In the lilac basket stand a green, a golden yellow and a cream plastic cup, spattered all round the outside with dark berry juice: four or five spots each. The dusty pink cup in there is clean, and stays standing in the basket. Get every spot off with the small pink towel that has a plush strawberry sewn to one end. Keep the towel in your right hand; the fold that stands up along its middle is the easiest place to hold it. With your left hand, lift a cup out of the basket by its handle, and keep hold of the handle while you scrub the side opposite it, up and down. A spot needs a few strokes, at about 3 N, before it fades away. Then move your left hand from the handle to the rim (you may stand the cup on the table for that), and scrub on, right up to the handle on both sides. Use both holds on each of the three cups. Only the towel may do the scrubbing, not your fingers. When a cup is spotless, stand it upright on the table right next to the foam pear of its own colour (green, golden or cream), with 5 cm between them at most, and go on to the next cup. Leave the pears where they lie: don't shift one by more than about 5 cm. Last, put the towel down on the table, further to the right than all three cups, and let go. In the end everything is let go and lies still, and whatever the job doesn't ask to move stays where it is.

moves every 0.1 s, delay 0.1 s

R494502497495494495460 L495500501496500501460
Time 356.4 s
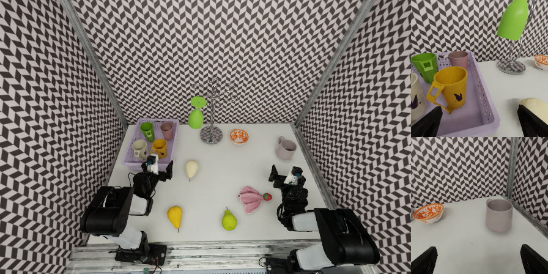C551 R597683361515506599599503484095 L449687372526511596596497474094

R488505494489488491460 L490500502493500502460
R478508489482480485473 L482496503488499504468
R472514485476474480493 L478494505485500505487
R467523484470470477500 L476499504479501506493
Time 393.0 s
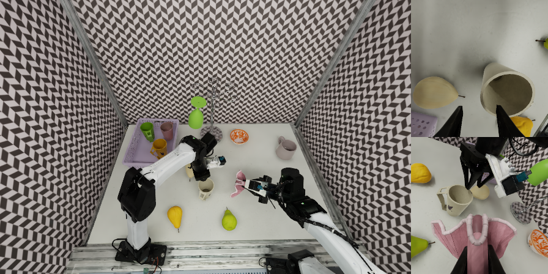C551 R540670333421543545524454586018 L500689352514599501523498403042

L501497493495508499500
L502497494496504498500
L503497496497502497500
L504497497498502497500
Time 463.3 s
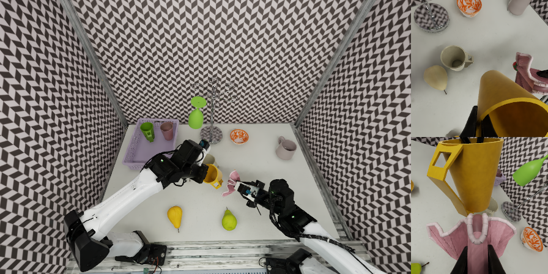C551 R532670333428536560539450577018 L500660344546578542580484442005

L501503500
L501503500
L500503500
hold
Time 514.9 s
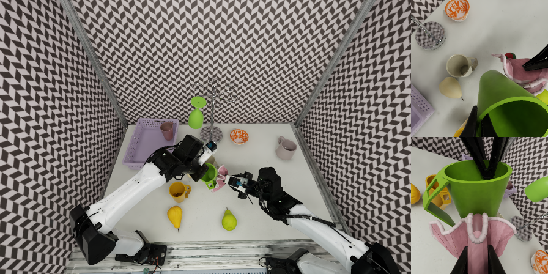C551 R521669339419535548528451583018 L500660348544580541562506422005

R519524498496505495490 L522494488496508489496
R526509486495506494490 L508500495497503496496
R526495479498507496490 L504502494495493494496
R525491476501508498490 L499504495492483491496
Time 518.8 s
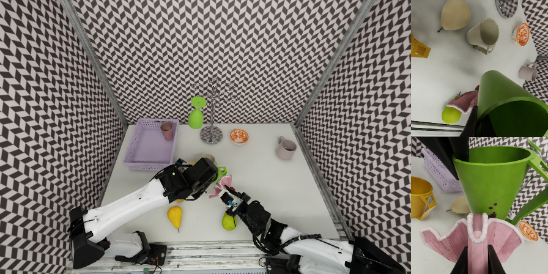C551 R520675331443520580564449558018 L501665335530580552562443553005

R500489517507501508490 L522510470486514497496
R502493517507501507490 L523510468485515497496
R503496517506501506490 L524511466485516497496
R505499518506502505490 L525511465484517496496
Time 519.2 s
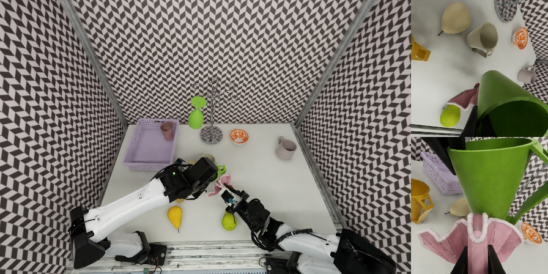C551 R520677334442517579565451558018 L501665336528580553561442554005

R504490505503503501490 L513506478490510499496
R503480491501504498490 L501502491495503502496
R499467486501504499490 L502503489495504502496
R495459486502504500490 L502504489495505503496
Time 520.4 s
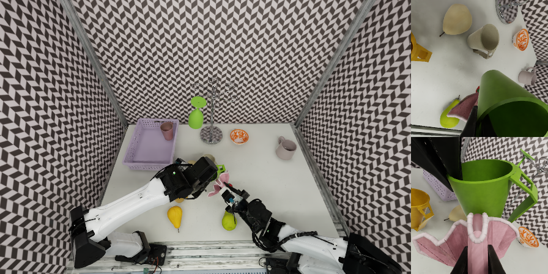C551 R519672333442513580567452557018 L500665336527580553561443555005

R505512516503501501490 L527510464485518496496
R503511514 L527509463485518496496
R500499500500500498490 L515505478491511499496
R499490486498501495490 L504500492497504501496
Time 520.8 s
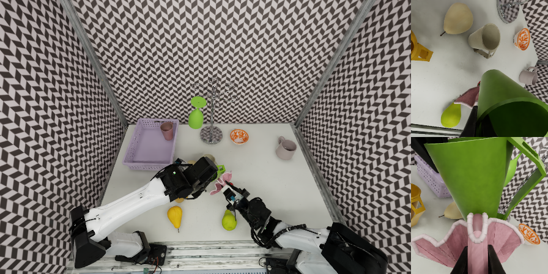C551 R521677337443512581568452555018 L500665336527581552561444555005

R496477481498501496490 L506501490496505501496
R492468482 L506501490496505501496
R491475496501501500490 L511503484493509500496
R491484505501501501490 L517505477491512499496
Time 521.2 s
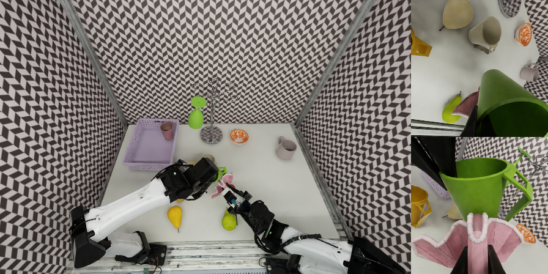C551 R521671332443514581567451556018 L501666335529581550562444555005

R493492510502501502490 L518506476490513498496
R495495512503501503490 L520507473489515498496
R496499513503500503490 L522507472488515497496
R499504515503500502490 L524507470488516496496
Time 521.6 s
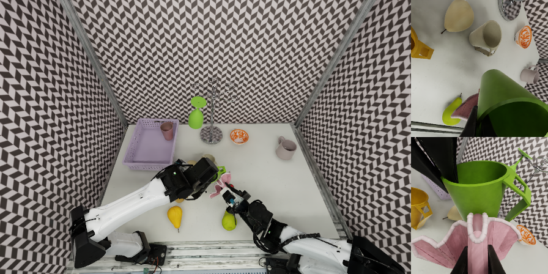C551 R520671333443513581567451556018 L500666335527581552562444555005

R502509515 L526507468487517495496
R505513515 L528507466486518495496
R506514515 L529507465485518494496
R505512514 L529507465485518494496
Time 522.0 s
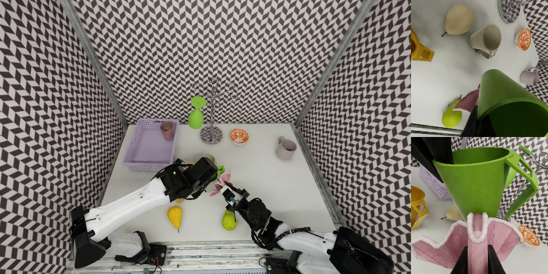C551 R520675336442512581568452556018 L500666336527581552562444555005

R508505497500501498490 L515503481492510498496
R512498479498502495490 L502498497499502501496
R515490469498501495490 L500498498501505503496
R516488468498500496490 L497498502503508505496
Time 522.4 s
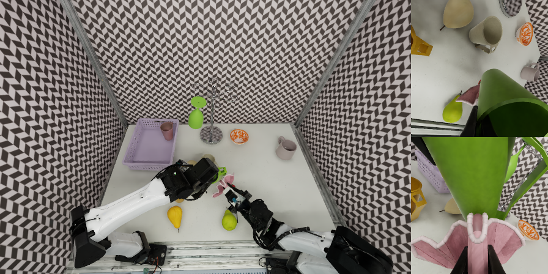C551 R524677334443514581567452556018 L501666334529582550562444555005

R512501481497500495490 L497498502503507505496
R507515491495501492490 L497498501502505504496
R502520497495501492490 L498499500501503503496
R500515497496500494490 L498499501501502503496
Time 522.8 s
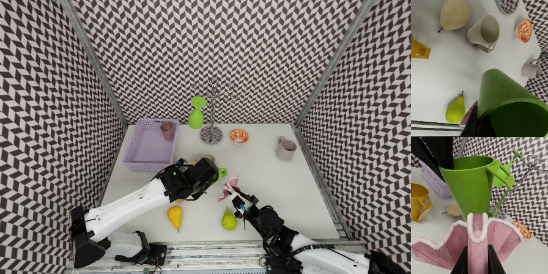C551 R527672328443513581568451555018 L501665334530581550566445550005

R499509498498500496490 L497499501
R499507498499500497490 L497499501
R499504499 L497499501
R500502499 L498499500
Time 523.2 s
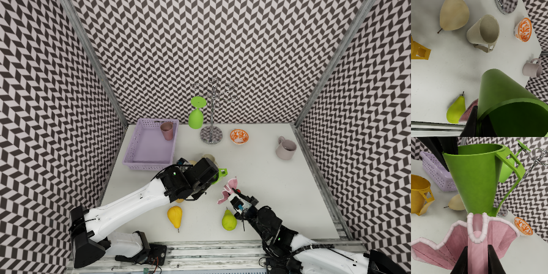C551 R527675328443517581566450556018 L501665334530581550568445549005

L498499500
L498499501
L499499501
hold
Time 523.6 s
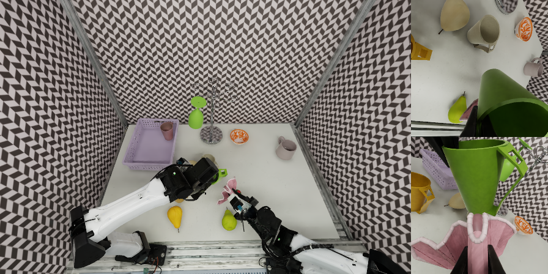C551 R527675328444517581566450556018 L501665334529582549569446549005

hold
hold
hold
hold
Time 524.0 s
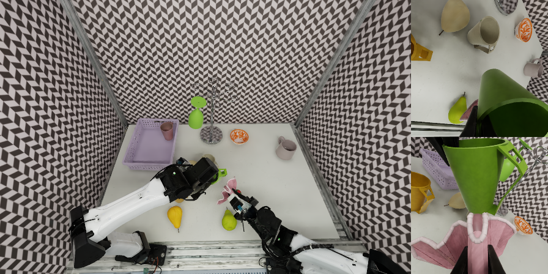C551 R527675328444517581565450556018 L501665334529582550569446549005

R514496502496491497490 L499506496499508503496
R529492504493483493490 L497511491498516507496
R546487506489473488490 L495519484497528512496
R544487499485462485490 L494526478495536517496
R527496489483457485490 L493531473494542520496
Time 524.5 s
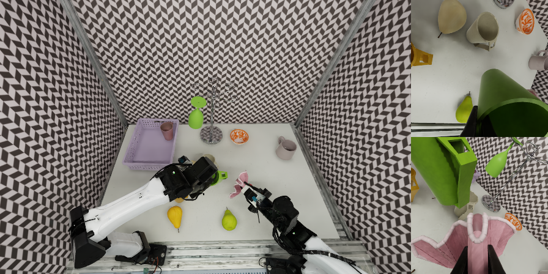C551 R543669335442522579560447559018 L500666333530584546578451538005

R513507478481455488490 L494533470494545521496
R497512471484463494490 L496536470493546522496
R488508470489473500490 L497540469493547523496
R486502473494483503490 L499541469492547523496
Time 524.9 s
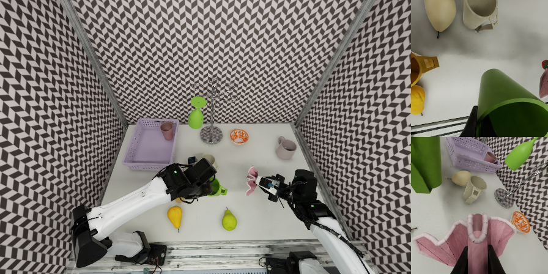C551 R552670336428543555533450580018 L500672328529590532595469504005

R491495484498490503490 L500539468492547523496
R494492491500494503490 L501543468492543520496
R496491494500495503490 L501546471493539518496
R497491497500497503490 L499543478494527512496
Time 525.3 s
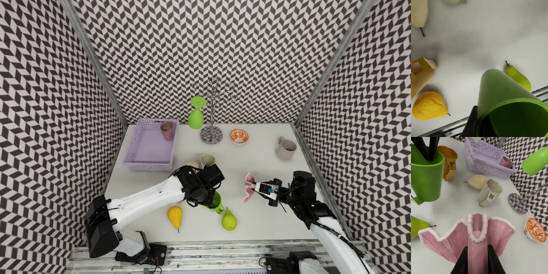C551 R550672331423544546525454585018 L502683322518597517593489465005

R498494499 L498541484495517507496
R500498500 L499533489496509503496
L501526492497505501496
L502522492497503500496
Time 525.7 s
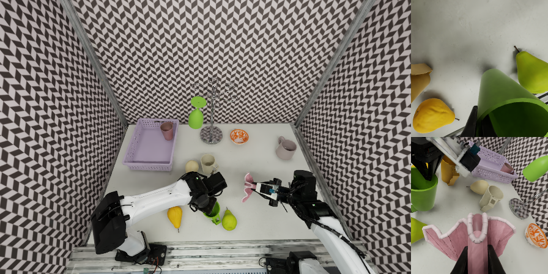C551 R549670330421542544523454586018 L501693319512598513586496450005

L501522492496503500496
L499519491496502501496
L499515491496502501496
L499512491496502501496
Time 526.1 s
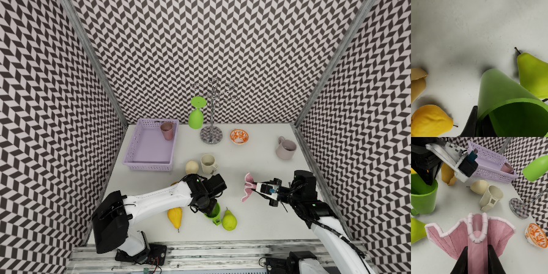C551 R549670330421542544523454586018 L502696320514598513586495449005

L498512491495502502496
L497512490495502502496
L496512490495501502496
L497510491496501502496
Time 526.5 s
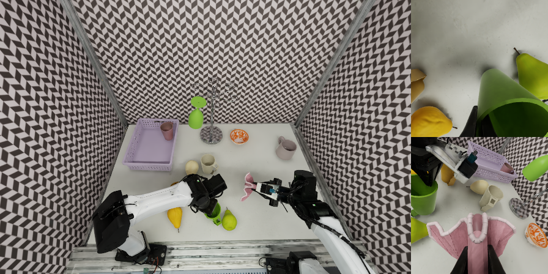C551 R549670330421542544523454586018 L502697319514598512585495448005

L498506494497501501496
L500503496
L500502498
L500502498
L499502498
L499502498
L499502498
L499502498
L499501499
L499502499
L499502499
L499501498
L499501499499500501538
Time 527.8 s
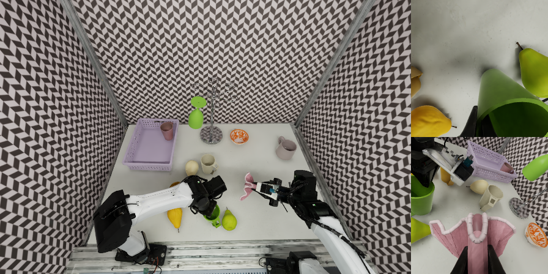C551 R549670331421542544523454586018 L502698318513599510585495448005

L499501499499500501539
L499500500500500501525
L500498502
L500497503
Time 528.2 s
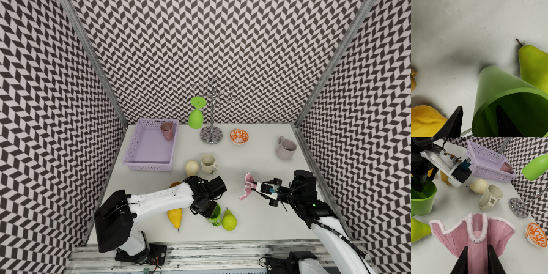C551 R549670331421542544524454586018 L502699317513599508585493447042

L499497503
L497481502
L495465500
L484447508505497498500
L471436516509495497500
R500509502494502493490 L451442528514492496500
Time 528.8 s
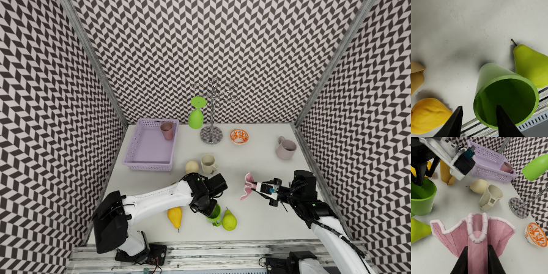C551 R549670331421542544524454586018 L501691317513599509585494448042

R501518504488503486490 L439452538517489497500
R503530506479506476490 L436465540518489498500
R503539505474506469490 L440474537517491500500
R506547502470508463490 L453482530514495501500
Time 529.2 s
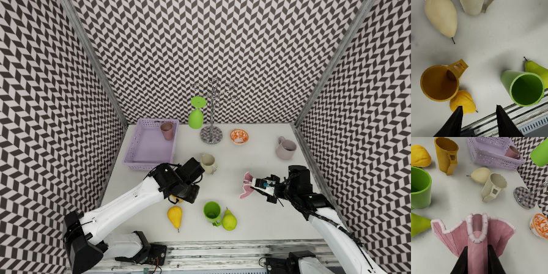C551 R549674334429557542522461590018 L483675328517595527591495459042

R511552499467509461490 L464485525512497501500
R515552497466511459490 L480490515509500500500
R518550496466512459490 L491493509506501500500
R518553493469511462490 L498495506505501499500
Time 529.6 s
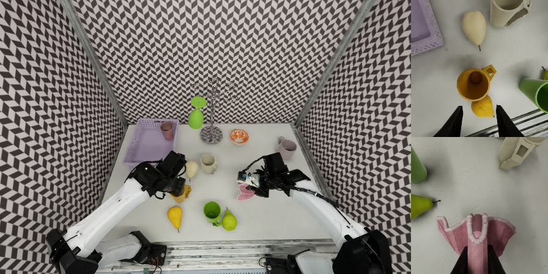C551 R547689339458588523517482597018 L472672334514592536593500464042

R518555490472510464490 L499495506504500499500
R516551486480507474490 L500495506504500499500
R513542486487504483490 L500495505504500499500
R510528487493502491490 L500496504504500499500
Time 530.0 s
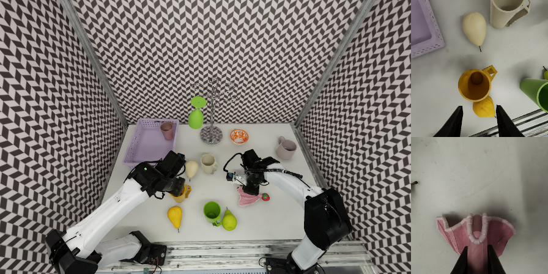C551 R549707341489599503522499597018 L472672334514592537593501462042

R506522488496500495490 L499496503503500499500
R504517488496499496490 L499497502
R503513488495499497490
R502509488495498497490
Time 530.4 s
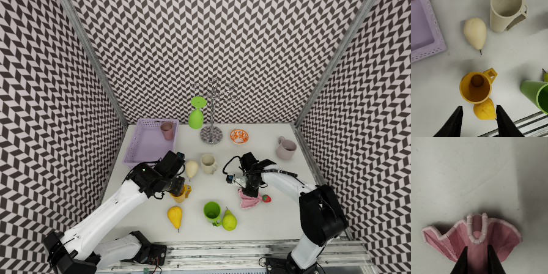C551 R551711341492600503524499597018 L472671335515591540592501462042

R502508487495498497490
R503508486495498497490
R503508486495498497490
R503507487495498497490
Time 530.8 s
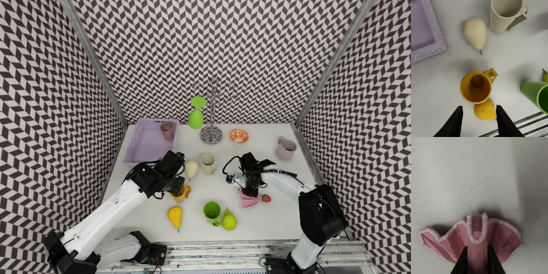C551 R551712341493600504524498597018 L472671335515590540593501462042

R503507487495499498490
R503507488494499499490
R503506488495500499490
R503506489495500499490
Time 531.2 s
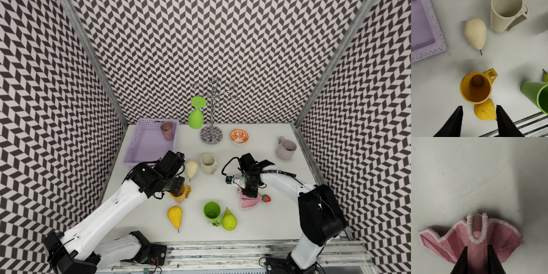C551 R551712341494600504523497597018 L472671335515590540593501462042

R503506489495500499490
R503506489494500499490
R503506489494500500490
R503506489494500500490
R503506489495500500490
R503505490495500500490
R503505490495500500490
R503505490495501500490
R502505490495501500490
R502505490495500500490
R503506490495501500490
R503505490495501500490
R503505490495501500490
R503505490495501500490
R503505490495501500540
R503505490495501500540
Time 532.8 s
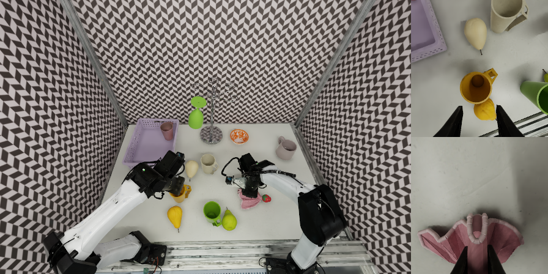C551 R551712340495600503522498597022 L472671335515590540593501462042

R502503493496501500539
R496494508503500502510
R495491512505500502505
R495491513506500502500
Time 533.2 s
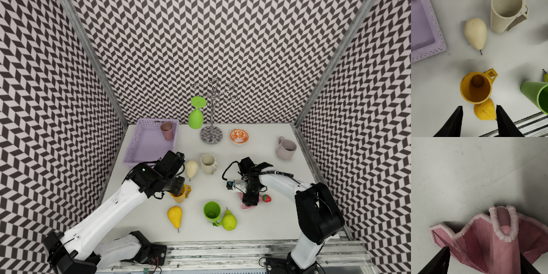C551 R553716335497600494523506597065 L472671335515590540593501462042

R495491513506500502500
R496493510505500502500
R498495508504500501500
R499496505503500501500
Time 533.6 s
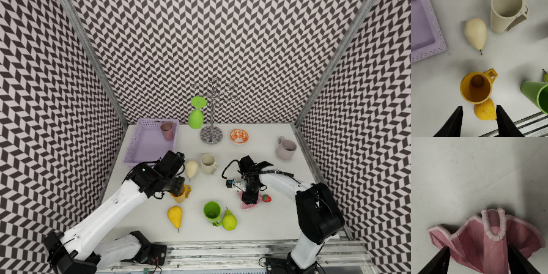C551 R552715337496600497523504597065 L472671335515590540593501462042

R499482504
R500469502
R501454501
R504448496
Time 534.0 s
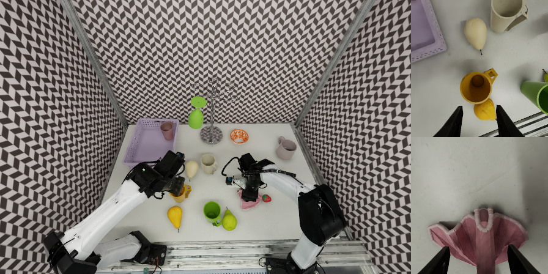C551 R550709339494600501523501597065 L472671335515590540593501462042

R506457490497500498500
R508467486494500497500
R508484485493500497500
R508495487494500497500
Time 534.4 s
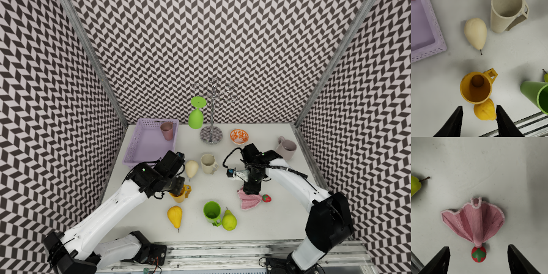C551 R550694341492600504523498597065 L472671335515590540593501462042

R507501489495500497500
R506502492496500498500
R505502494497500498500
R504501495
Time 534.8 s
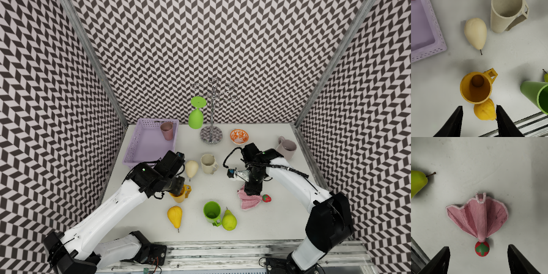C551 R551693339494600501523501597065 L472671335515591540593501462042

R504501496
R503501497
R502501499
hold
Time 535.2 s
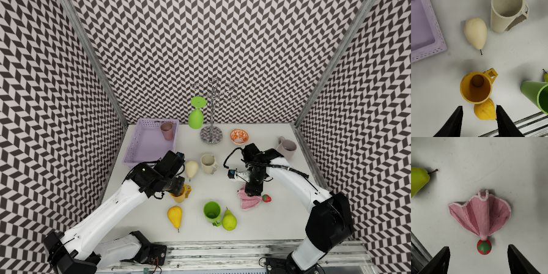C551 R551693338495600499523502597065 L472671335515591540593501462042

hold
hold
hold
hold
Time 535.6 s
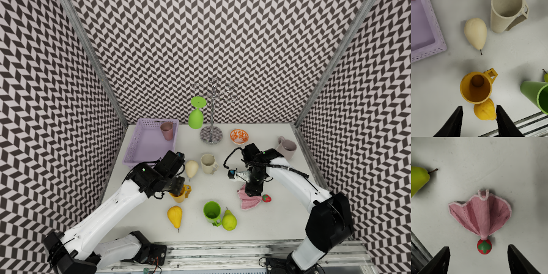C551 R551693338495600499523502597065 L472671335515591540593501462042

hold
hold
hold
hold
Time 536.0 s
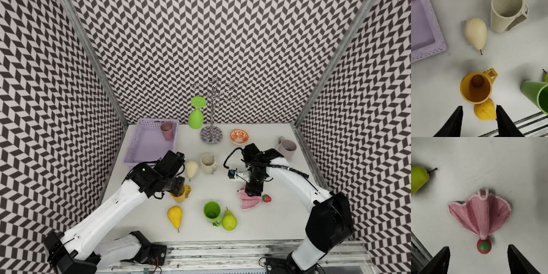C551 R552693338495600499523502597065 L472671335515591540593501462042

hold
hold
hold
hold
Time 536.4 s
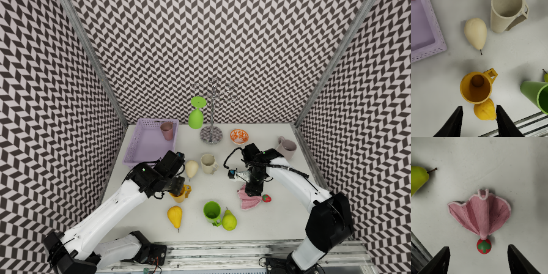C551 R552693338495600499523502597065 L472671335515591540593501462042

done
